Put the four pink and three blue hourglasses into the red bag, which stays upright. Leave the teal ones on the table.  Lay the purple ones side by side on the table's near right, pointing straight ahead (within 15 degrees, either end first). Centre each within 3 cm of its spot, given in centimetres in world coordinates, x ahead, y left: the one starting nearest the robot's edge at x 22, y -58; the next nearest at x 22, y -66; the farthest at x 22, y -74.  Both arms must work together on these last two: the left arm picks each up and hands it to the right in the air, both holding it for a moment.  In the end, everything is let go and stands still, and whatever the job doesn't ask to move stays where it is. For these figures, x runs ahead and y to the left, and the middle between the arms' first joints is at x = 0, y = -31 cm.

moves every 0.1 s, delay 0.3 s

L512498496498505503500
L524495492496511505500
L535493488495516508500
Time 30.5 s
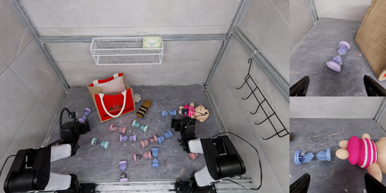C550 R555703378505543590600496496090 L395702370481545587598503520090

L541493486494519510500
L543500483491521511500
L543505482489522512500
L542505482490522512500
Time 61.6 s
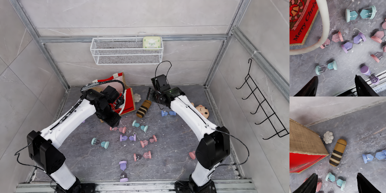C550 R511664390482575563595530491065 L454677353508599513582500443060

R539515464487511502500 L540509495499509502500
R538515463487511502500 L539510495499509502500
R538515463486511502500 L539511495499510501500
R538515463486510502500 L539512494499510501500
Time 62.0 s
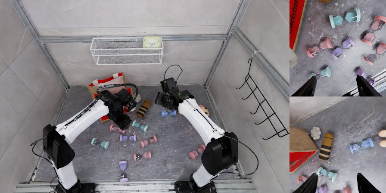C550 R525670382487582555593530477065 L468682352507599509574501433066

R537516463486510502500 L539513494499511501500
R536516461486510502500 L540513494500512500500
R534516460486511502500 L540514493499512500500
R534516460486511501500 L540515493500512500500
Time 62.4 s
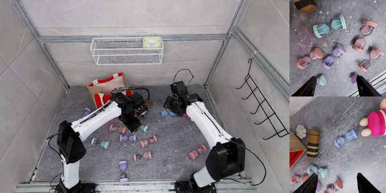C550 R537675375491588547589528463065 L480687351506600507567501426066

R533516459485511501500 L541515493500512500500
R533517459485511501500 L539516492500513500500
R532517458485511501500 L539516491499513499500
R531517456485511501500 L537517490499513499500
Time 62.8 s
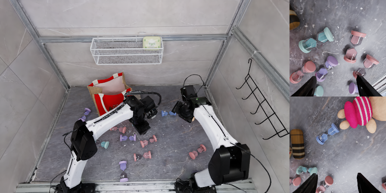C550 R549681368495593538583525450065 L492693351506600506558501419066

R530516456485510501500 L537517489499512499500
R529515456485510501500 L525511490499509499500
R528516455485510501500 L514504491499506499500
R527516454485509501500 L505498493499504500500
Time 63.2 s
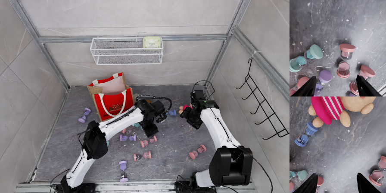C550 R561687360498596527575519437065 L504700350507600505549501413066

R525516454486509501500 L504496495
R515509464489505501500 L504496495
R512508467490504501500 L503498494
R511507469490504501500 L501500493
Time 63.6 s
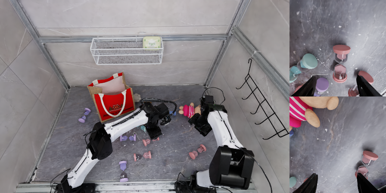C550 R572693351500599516566512426065 L508702349508600505544501410066

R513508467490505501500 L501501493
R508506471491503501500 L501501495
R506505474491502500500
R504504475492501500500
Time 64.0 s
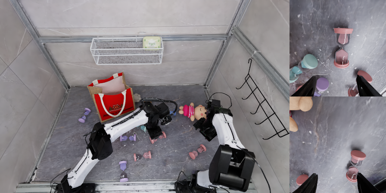C550 R578696345500599510560508421065 L509701349508600505543501410066

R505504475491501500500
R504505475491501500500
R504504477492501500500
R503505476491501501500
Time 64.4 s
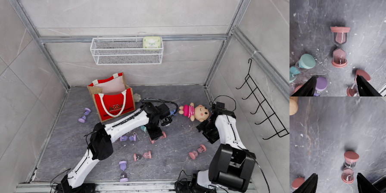C550 R581698343500600508557507418065 L509702347508600504542500409066

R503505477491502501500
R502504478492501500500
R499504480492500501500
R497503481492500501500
